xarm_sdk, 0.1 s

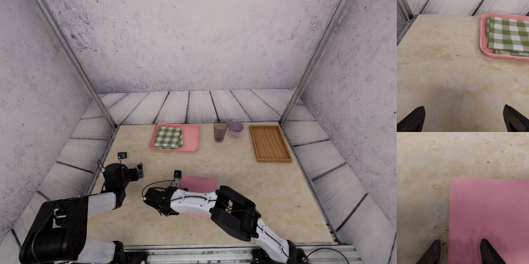R 277 89 19, 65 -12 -75, -15 -99 3, 41. L 389 337 73, 87 4 -49, 6 -100 2, 86. Camera -42 -7 806, 66 0 -75, -2 -100 -2
right.set_servo_cartesian([277.5, 89.4, 18.6, 177.7, -41.4, -7.1])
right.set_gripper_position(404)
left.set_servo_cartesian([388.7, 336.9, 72.6, 178.0, -60.8, 5.2])
left.set_gripper_position(850)

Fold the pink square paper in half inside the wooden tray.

right.set_servo_cartesian([277.6, 96.8, 18.7, 178.9, -41.5, -8.2])
right.set_gripper_position(401)
